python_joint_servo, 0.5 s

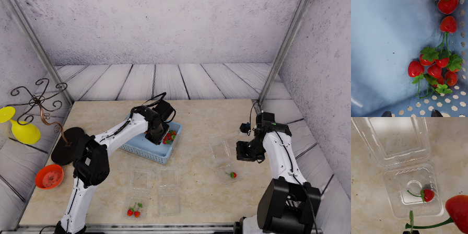R joints -13 84 69 -68 -17 -14, 279 -325 150, 20 23 -95, 4 -97 -23, 0. L joints -38 130 117 -61 -7 -93, 416 9 99, 31 -8 -95, 78 -55 30, 32. Camera -131 -67 874, 66 0 -75, 0 -100 -1
right.servo_j([-0.224, 1.457, 1.209, -1.194, -0.294, -0.237])
right.gripper.move(0.000)
left.servo_j([-0.662, 2.263, 2.046, -1.060, -0.123, -1.616])
left.gripper.move(0.032)

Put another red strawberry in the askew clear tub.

right.servo_j([-0.227, 1.464, 1.185, -1.229, -0.348, -0.253])
left.servo_j([-0.654, 2.279, 2.051, -1.038, -0.101, -1.608])
